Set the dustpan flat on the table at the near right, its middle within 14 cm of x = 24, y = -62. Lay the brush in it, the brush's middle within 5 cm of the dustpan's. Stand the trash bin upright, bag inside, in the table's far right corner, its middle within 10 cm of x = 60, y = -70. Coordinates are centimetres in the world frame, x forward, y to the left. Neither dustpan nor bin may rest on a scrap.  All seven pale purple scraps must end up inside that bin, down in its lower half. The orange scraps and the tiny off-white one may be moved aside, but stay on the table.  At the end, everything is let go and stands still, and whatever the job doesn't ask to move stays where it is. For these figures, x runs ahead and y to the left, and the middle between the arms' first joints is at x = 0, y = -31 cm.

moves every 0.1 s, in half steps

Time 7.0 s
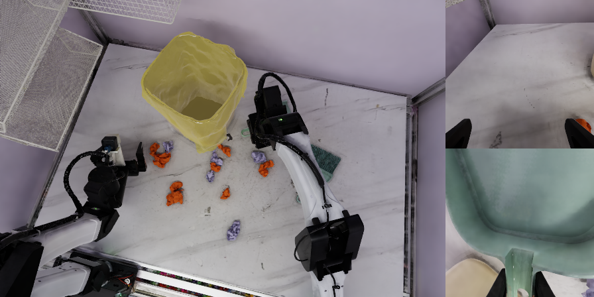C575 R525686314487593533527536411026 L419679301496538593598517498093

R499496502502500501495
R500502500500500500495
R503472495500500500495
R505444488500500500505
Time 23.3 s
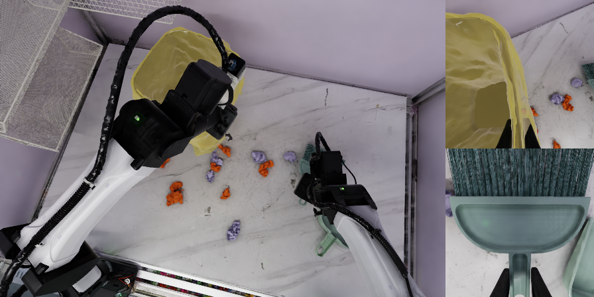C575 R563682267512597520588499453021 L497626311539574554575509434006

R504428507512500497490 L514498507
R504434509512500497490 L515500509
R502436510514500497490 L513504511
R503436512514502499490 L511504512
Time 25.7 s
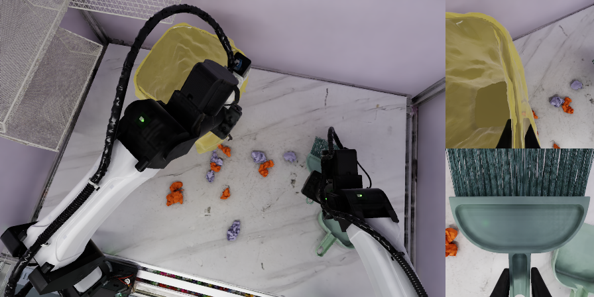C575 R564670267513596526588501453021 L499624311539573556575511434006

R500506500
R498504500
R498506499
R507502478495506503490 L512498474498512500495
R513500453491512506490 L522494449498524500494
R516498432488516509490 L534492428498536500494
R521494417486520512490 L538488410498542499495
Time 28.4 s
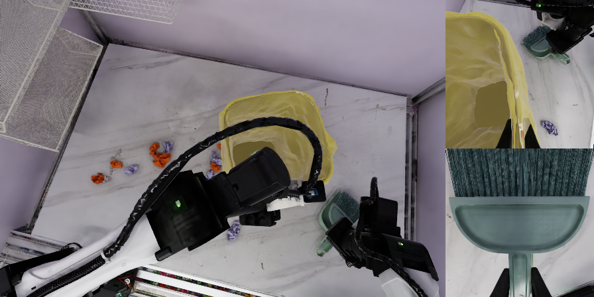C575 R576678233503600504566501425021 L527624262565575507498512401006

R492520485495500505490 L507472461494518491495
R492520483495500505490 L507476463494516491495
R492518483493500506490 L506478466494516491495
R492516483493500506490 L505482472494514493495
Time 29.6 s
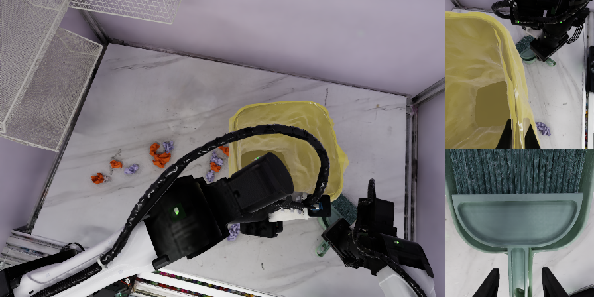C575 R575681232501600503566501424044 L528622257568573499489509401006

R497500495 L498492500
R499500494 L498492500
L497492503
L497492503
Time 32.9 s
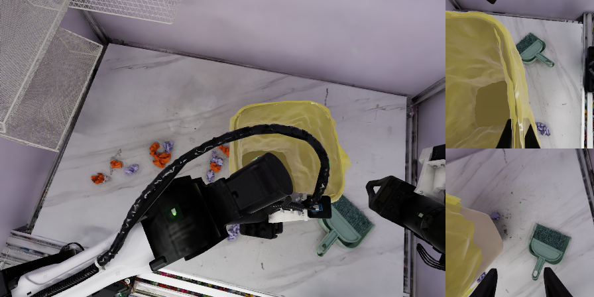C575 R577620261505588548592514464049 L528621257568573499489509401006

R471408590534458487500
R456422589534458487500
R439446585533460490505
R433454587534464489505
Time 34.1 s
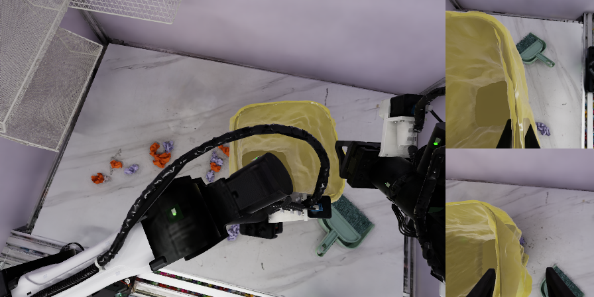C575 R559611280492574567600510501053 L528621257568573499489509401006

R472468536524492496500
R473468533524494496500
R475466533524494496500
R477464531524494498500
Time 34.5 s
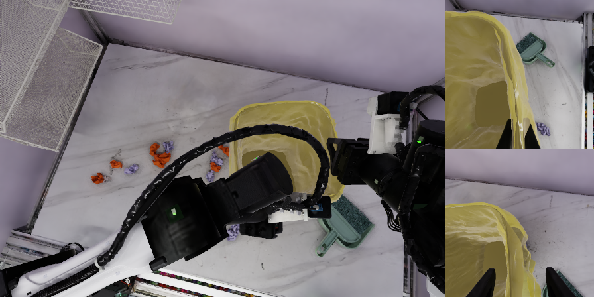C575 R556612282491573568600509504053 L528621257568573499489509401006

R482462527522496499500
R487462524520498499500
R489460521520498499500
R488462519520498499500
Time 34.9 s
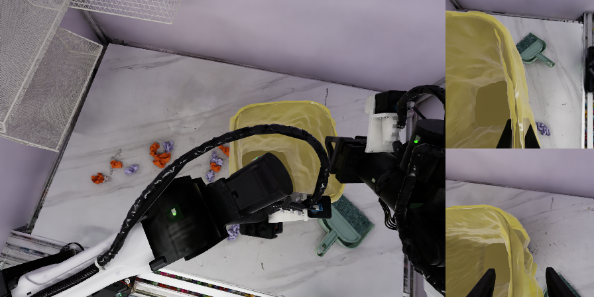C575 R556612283490572569600509505053 L528621257568573499489509401006

R488462519518498500500
R490464519518498500500
R492466516516498498500
R495470514514500499500
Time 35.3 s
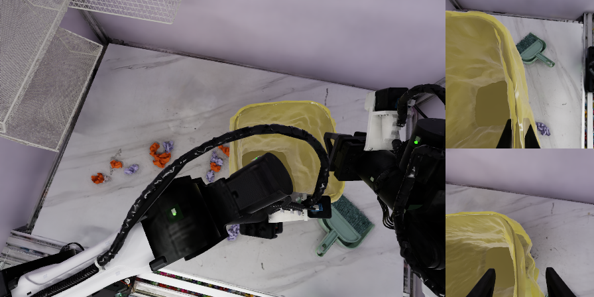C575 R555610284490568572599508506053 L528621257568573499489509401006

R498478509510500500500
R499486504
R500492502
hold
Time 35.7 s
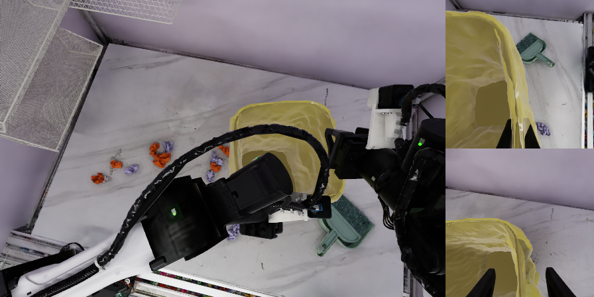C575 R554607285490565575599507507053 L528621257568573499489509401006

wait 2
R499520496494498500500
R496536493490498500500
R494540493488498501500
R494552493485496499500
R494552493485496499500
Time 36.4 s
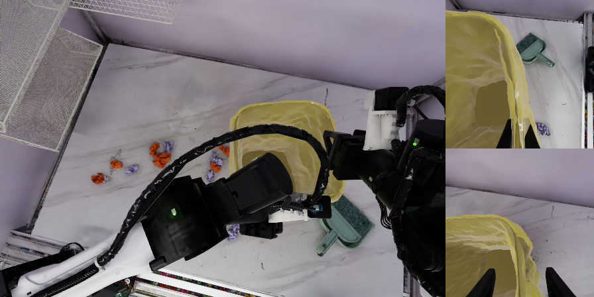C575 R554610285490567573599507507053 L528621257568573499489509401006

R495554495485496499500
R495542495488496501500
R493538498490496500500
R493540498490496500500
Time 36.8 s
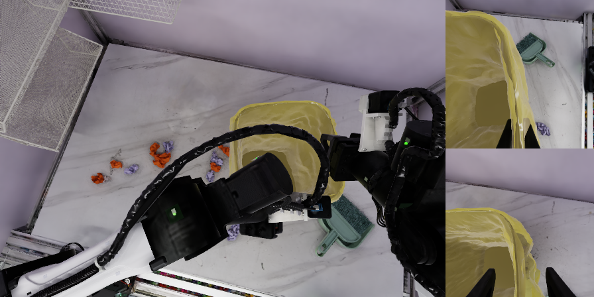C575 R554613284490570571600507507053 L528621257568573499489509401006

R493544498488494501500
R493546498488494501500
R493544498488494501500
R495542497488496501500
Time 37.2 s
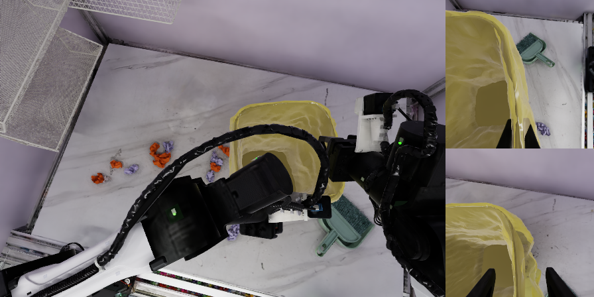C575 R554616284490571570599507507053 L528621257568573499489509401006

R496536499490496500500
R496534499490496502500
R496534499490496502500
R496534499490496502500
R496534499490496502460
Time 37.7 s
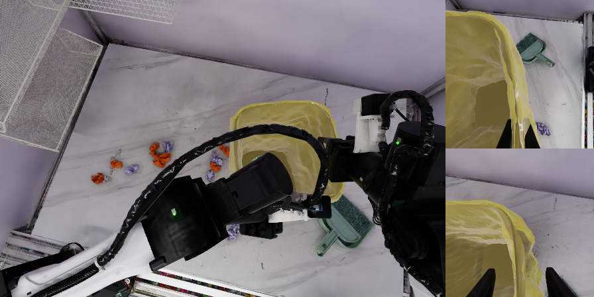C575 R554617284489572569599508508044 L528621257568573499489509401006

R496528499492496500460
R498520500494498501465
R499516502496500501486
R500514502496500499495
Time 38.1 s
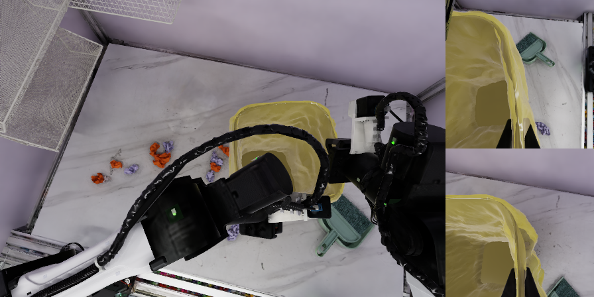C575 R553618284487573568599508510006 L528622257568573499489509401006

R500512502496500501495
R502510501496502499495
R502508501
R502506500 L504496499
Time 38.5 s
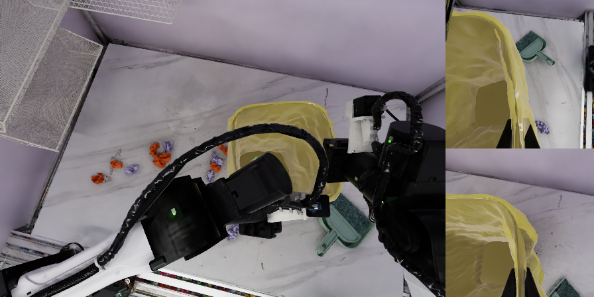C575 R552619284486573567599509511005 L528622257567574499490508401006

R506504499 L504496501
R506502499 L506494500
R506502499 L506494500
R506502499 L506494500
R506502499 L506496500
R506502499 L506494500
R504502499 L506494500
R504500499 L506494500
R504500499 L504496501
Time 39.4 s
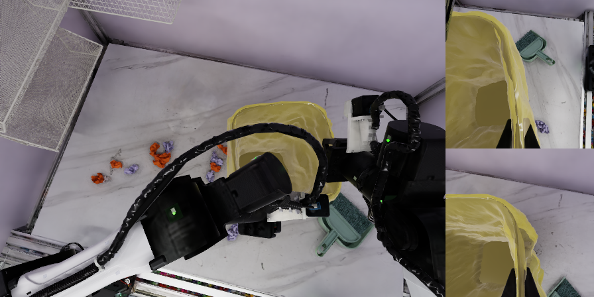C575 R552620284487573566599508511005 L527622257567574499490508401006

R504500499 L504496501
R504502499 L504496501
L504496501
L504496501
L504496501
L504496501
L504496501
L504496501
L504496501
L502496501
L502496501
L502496501501500498530
L502496501501500498530
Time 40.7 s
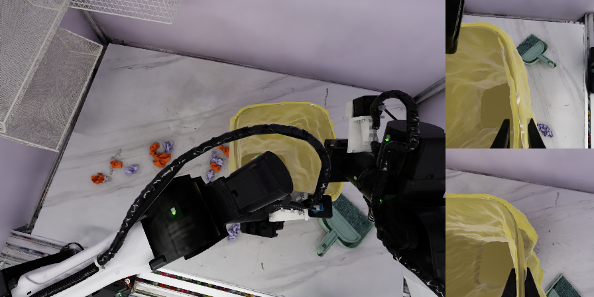C575 R554622284491576564600506507005 L530618258572569501488514402024

R496496501 L495504497497496503521
R483468504514492507496 L471548484484494520500
R477450508520490507496 L465574482479494530500
R477450508520490507496 L465578484479494532500
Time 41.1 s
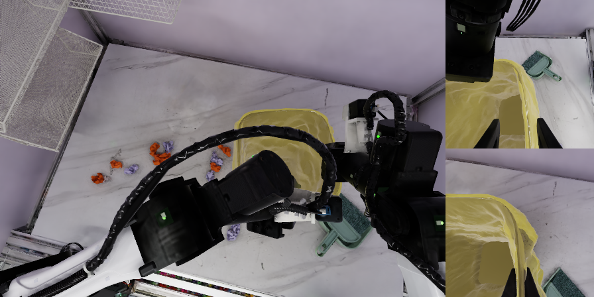C575 R555626283492579561600506506005 L532613259577563504489519403034

R479452507518492508496 L457542484481494530500
R484458504516492506496 L451506485482496527500
R488470503511494503496 L450474488487496522500
R495482503507496502496 L450468490487498522500
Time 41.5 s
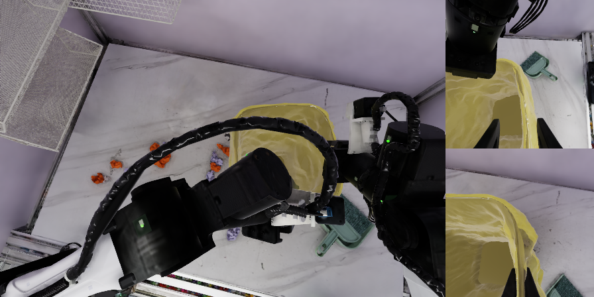C575 R554621284488574566599508509005 L529604257578563504490518402034

R523494502502514500496 L429510495483488525500
R555498499500532498496 L410550504482478527500
R579498495500546498496 L390572513481468530500
R599500494500558498496 L394528522493462512500
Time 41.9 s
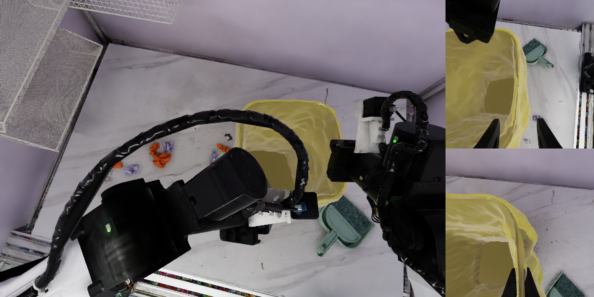C575 R558620284494574567600509499005 L518608257571570506497511401034

R607500490499562496496 L402490530500458498500
R606504488499564496496 L403490532501458498500
R604508489497564497496 L408498535500456500500
R606508486497564497496 L410512537499456502500
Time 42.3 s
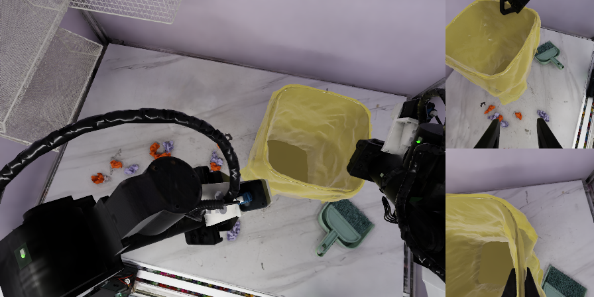C575 R571619283512574567596509473005 L503603260573565521516513402034

R606508486497566497496 L408518535497456505500
R606508488495566497496 L406518536497456505500
R607508490495566497496 L403514534497456503500
R609512491495566497496 L403516532497458503500
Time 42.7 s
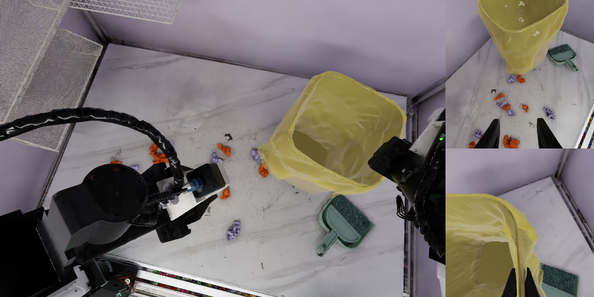C575 R584618281528573562585510449005 L490602264571562535535512407034

R609516490493566498496 L403518532497458505500
R610518487491568496496 L405520532495458505500
R610516485491568496496 L405520532495458505500
R609516483493568496496 L404522530493456506500
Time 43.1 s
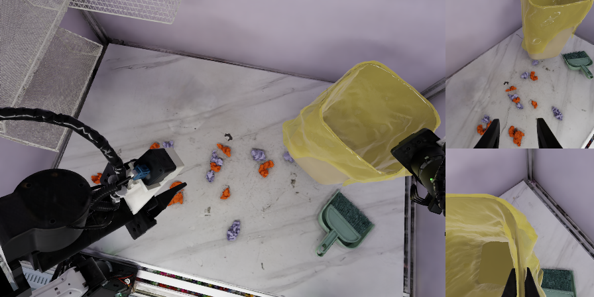C575 R598618281543574552568511428005 L476600268565558549553511416034

R608516479492564494496 L402524528493458506500
R605516476490562494496 L401524526493458506500
R599516475490546494496 L401528526491458506500
R593516477490532492496 L403526524491458506500
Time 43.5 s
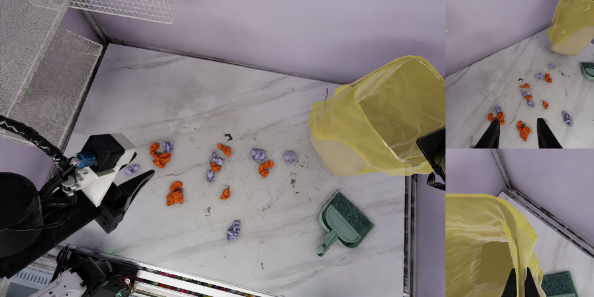C575 R611619280552575541550512414005 L462598272557554562569510428034

R583524475490522492496 L403528524491458506500
R574530482490514492496 L403532524489458507500
R553540491490510492496 L402532522489460507500
R539554499490506492496 L404532522487460505500
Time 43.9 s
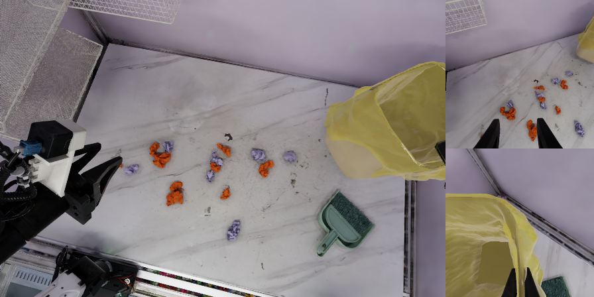C575 R619621277555575537545511411005 L447596275546551573582508443034

R525562500490504494496 L404532520487460505500
R520556499492504494496 L405534517486462503500
R520534497498506492496 L413536513484464504500
R521512495501506489496 L424536511484470504500
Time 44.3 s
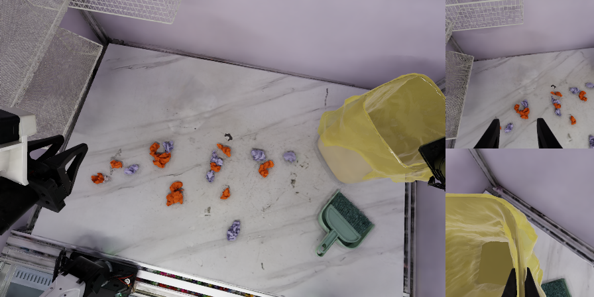C575 R619631279553577535546508412005 L433595278531549581592506461034

R518506491501508489496 L440534509484476504500
R517502487498508490496 L460536504483484504500
R517504485496508491496 L467536500482488502500
R517506485496508493496 L471536499484490502500
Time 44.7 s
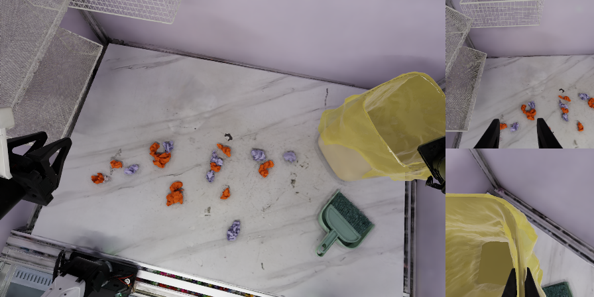C575 R619631279554576536546510412005 L426595280524549584595505470034

R517508485496508493496 L469534499484488502500
R517510484496508493496 L473534498484490502500
R517510484494508493496 L475534498484490502500
R514512482494508493496 L475534498484490502500
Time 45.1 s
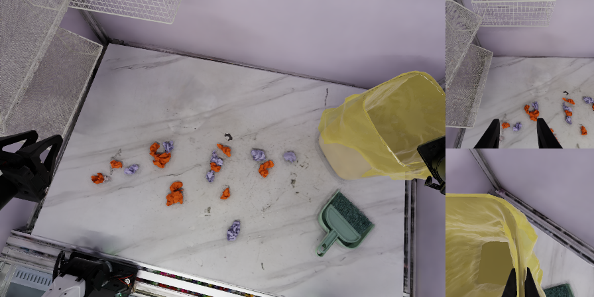C575 R620632279554575537546510412005 L423595281520549585597504474034

R517512484492508494496 L477534499484490502500
R516514482492508494496 L479532499484492502500
R514514482492508494496 L483532498484494502500
R514514482492508494496 L489532497484496504500
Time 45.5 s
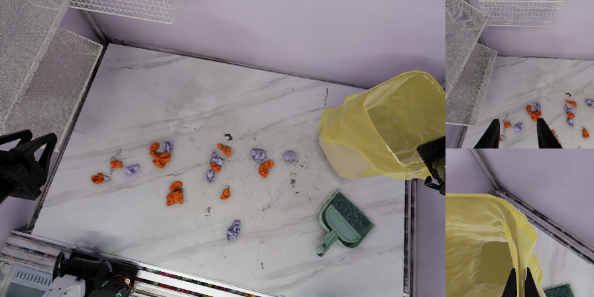C575 R620632280555575538546511412005 L420595281518549585597504477034

R514514482492508494496 L493532496484498504500
R516514482490508494496 L493532496484498504500
R514514482490508494540 L493532496484498504500
R514512482490508494540 L493532496484498504500
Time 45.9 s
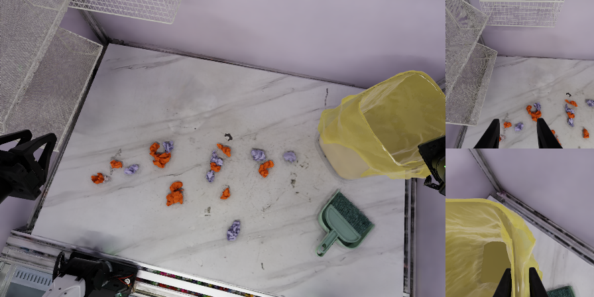C575 R620631280556573539546512412030 L420595281518549585597504478034

R514514480488506495538 L495532495484498504500
R507522478485504498512 L495528497488498503500
R503524481486502501506 L497520497492498502500
R501520485488502503500 L498512499
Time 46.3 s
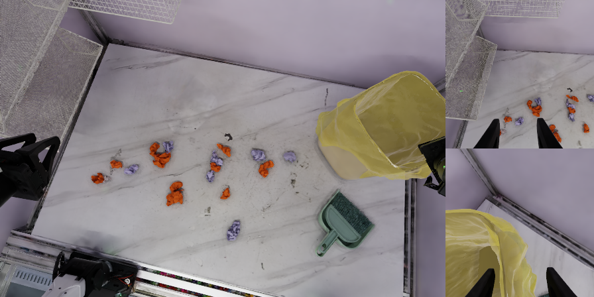C575 R622631278559573536543509410054 L420598280517554583597503478034

R500516490490500502500 L498508499
R499514494492500502500 L498504500
R498510499
R499508502
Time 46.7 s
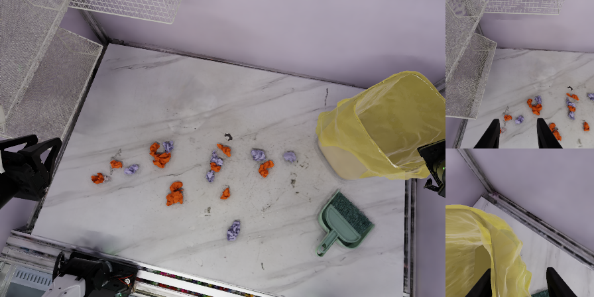C575 R621632277558574533543507410054 L420599280517555582597503478034

R499508504
R500506506
R500504506
R500504506
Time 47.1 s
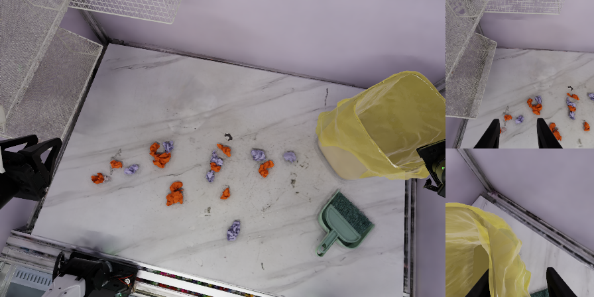C575 R621633277558575533543506410054 L420599280517555582597503478034

R500502506
R499498504
R499496504
R499494504
R499494504
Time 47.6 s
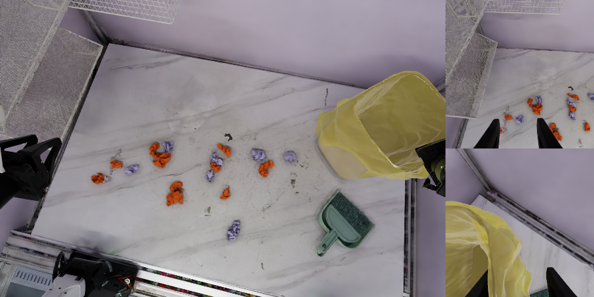C575 R622633277558575532543506410054 L420599280517555582597504478034

R500494502
hold
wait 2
R490480509503498497500 L507514504496504501500
R482460517503500495500 L515530511493508504500
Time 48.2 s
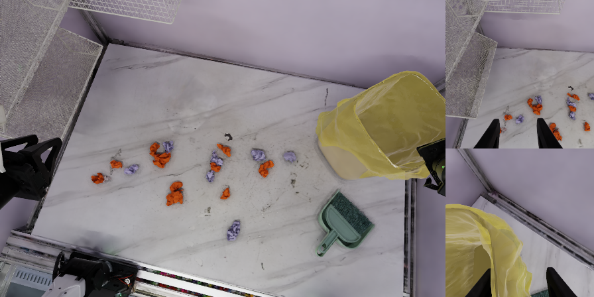C575 R622632278559574533543507410054 L420600280516555582597503478034

R472434513504500493500 L520540514491510504500
R464424503504498491500 L520542516491510504500
R462430487500500492500 L521536518491512506500
R447452486495490495500 L523542519489512507505
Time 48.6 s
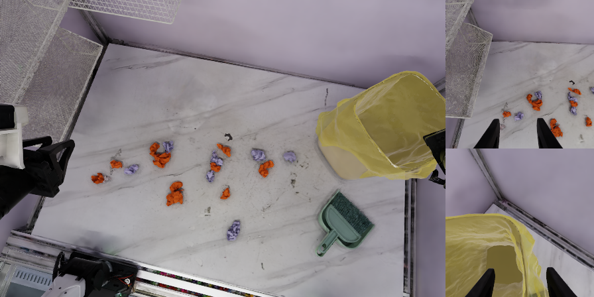C575 R617619281561569538546508411054 L422607282518560578597504475035

R430466493493478498500 L526546520489514507505
R413488499490468500500 L528554520487516507505
R407488500492462502500 L528554520488516509500
R403484499495460503500 L530552521488518509500
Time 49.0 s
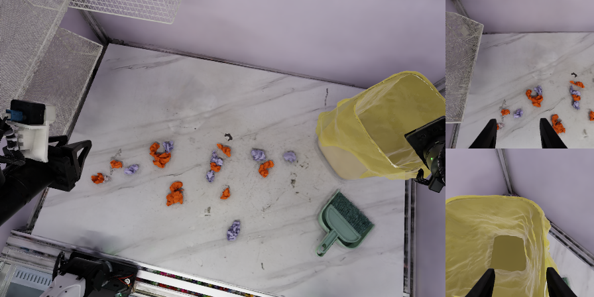C575 R605617283556570544557505418054 L425615285519566573595505470040

R403486499497458503500 L532554521487518507500
R402490504495458503500 L530554521487518507500
R401496506495458505500 L531556519487518507500
R401496508495458505500 L533554517487518505505
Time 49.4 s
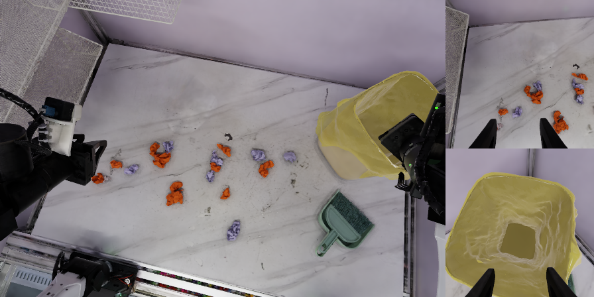C575 R591616286546572552572504431054 L428623288521571567593507464041

R401494506495456505500 L533556517487518505505
R400490504495456505500 L533556517487518505500
R400486502497456505500 L533556517487518505500
R400486504497456505500 L533558517485518506500
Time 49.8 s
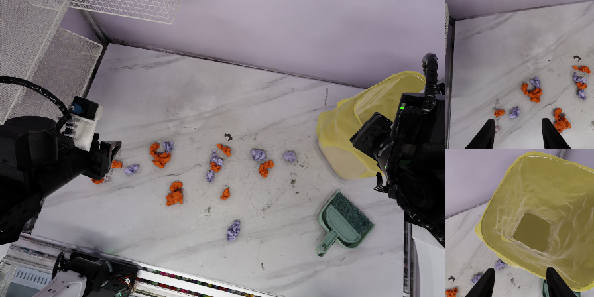C575 R577618289534574558585503447054 L432631291522576561591507459045

R401486506499454504500 L533558517485518506500
R405498507499450504500 L532558515485518506505
R407514509497448505500 L532560513485520506505
R416536509491456506505 L532560511485520506505
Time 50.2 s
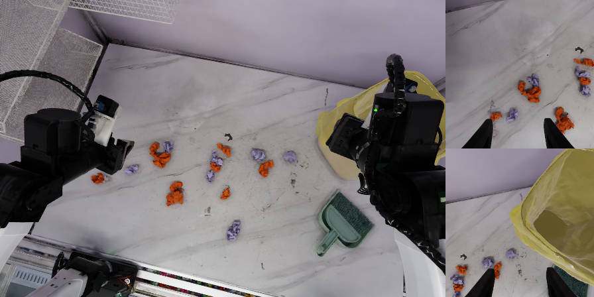C575 R564619291520576561594503466055 L436639294523580555588507453050

R423552507487464507505 L532560511485520506500
R438566507485476508500 L532562511483518506500
R452588506479484507500 L532562511483518506500
R467604506477488506500 L531564509483518506500
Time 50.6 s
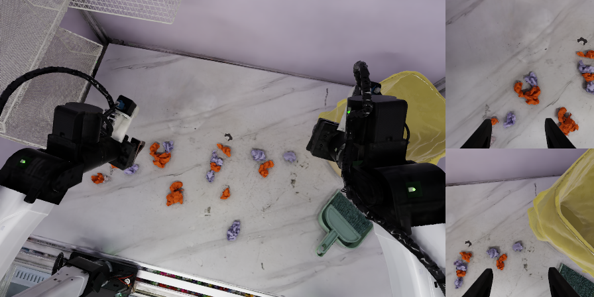C575 R556627292512581558597503476059 L439647297523584548584507447051

R476610504477490506500 L531562509483518506500
R482606500479492507500 L531562509483518504505
R484600500481492507500 L531562507481518505505
R486600501483492506500 L531560509483518504500
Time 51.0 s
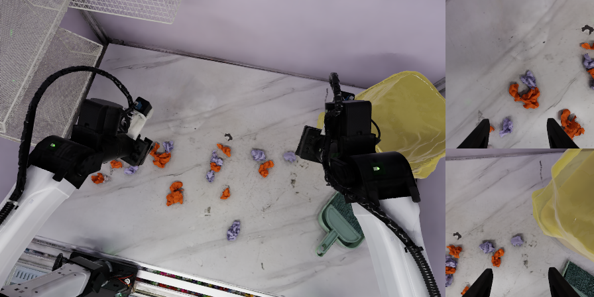C575 R555642292510587548597501477059 L443657299523589540581505442055

R488602501481492507500 L531554509483520504500
R487604499481492507500 L532548513484520504500
R487604499481492507500 L532546515486518503500
R491576496485494506500 L527530508490514502500
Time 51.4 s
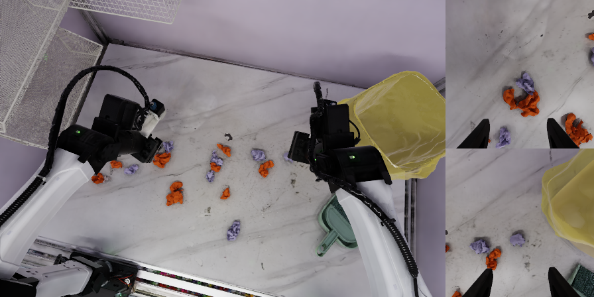C575 R554656292509591540598500479059 L446666302522592532577504436055

R493568496487494507500 L526528504490514500505
R494564493487494507500 L524524504490514500505
R496568491485494506500 L522528507488514501500
R497560488487496505500 L519524501488512501500
